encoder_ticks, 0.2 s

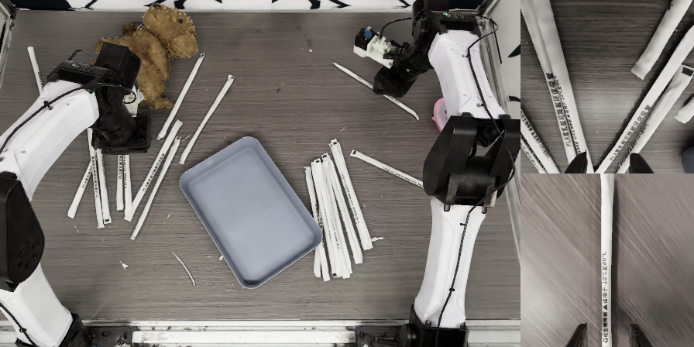R joints -3 147 133 -66 -14 -56, 534 -299 32, 16 22 -96, 80 -60 0, 27. L joints -12 115 88 -62 0 -14, 366 218 67, -1 0 -100, 2 -100 0, 27. Camera 52 -29 843, 32 0 -95, 0 -100 0
2017,3719,3556,1293,1893,1413,27,1912,3351,3054,1348,2048,1889,27

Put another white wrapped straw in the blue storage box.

2019,3736,3534,1316,1894,1420,27,1881,3390,3121,1313,2044,1919,27
